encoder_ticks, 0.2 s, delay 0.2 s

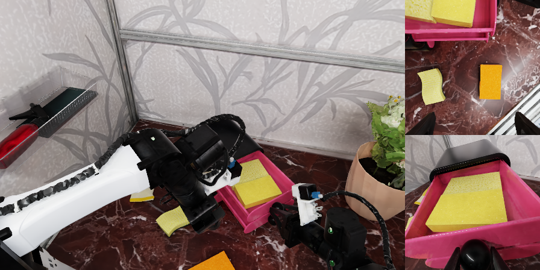R joints 32 83 28 36 -15 7, 322 -59 149, 65 69 -31, 67 -72 -20, 30. L joints -39 77 79 -71 2 6, 221 114 229, 25 -26 -93, -71 -70 0, 81. Camera -110 29 760, 72 20 -66, 27 -96 0
2408,2996,2368,2462,1881,2132,30,1604,2929,2948,1244,2074,2113,81

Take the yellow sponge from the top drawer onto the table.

2408,2994,2368,2460,1881,2132,0,1615,3068,3056,1286,2078,2119,82
